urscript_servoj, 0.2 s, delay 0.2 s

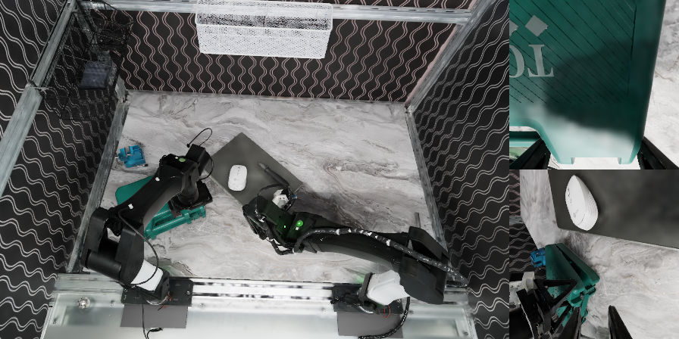R joints 66 89 57 -16 16 106, 213 53 134, 52 48 -70, -52 -48 -71, 25. L joints -20 88 60 -63 -1 -48, 239 226 79, -2 3 -100, 48 -88 -4, 74. Camera -110 44 989, 47 -1 -88, 3 -100 2
servoj([1.1567, 1.5480, 1.0016, -0.2753, 0.2849, 1.8581]) # right
rq_move(188) # right
servoj([-0.3482, 1.5342, 1.0554, -1.1081, -0.0221, -0.8306]) # left
rq_move(53) # left

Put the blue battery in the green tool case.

rq_move(190) # right
servoj([-0.3461, 1.5339, 1.0532, -1.0404, -0.0441, -0.8249]) # left
rq_move(65) # left
